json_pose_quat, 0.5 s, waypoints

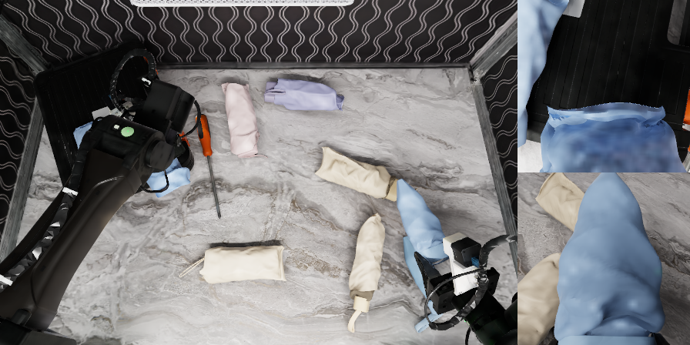R 256 -320 131, 79 21 -57, 33 -94 11, 52. L 452 214 154, 37 35 -86, 61 -79 -6, 55. Camera 205 -3 754, 32 0 -95, 0 -100 0
{"right": {"position": [0.256, -0.320, 0.131], "rotation": [0.029, -0.870, -0.173, -0.460], "gripper": 0.052}, "left": {"position": [0.452, 0.214, 0.154], "rotation": [0.113, -0.915, -0.304, -0.240], "gripper": 0.055}}

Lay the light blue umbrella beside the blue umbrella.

{"right": {"position": [0.182, -0.412, 0.112], "rotation": [-0.012, -0.886, -0.085, -0.455], "gripper": 0.011}, "left": {"position": [0.512, 0.246, 0.153], "rotation": [0.067, -0.942, -0.216, -0.249], "gripper": 0.015}}
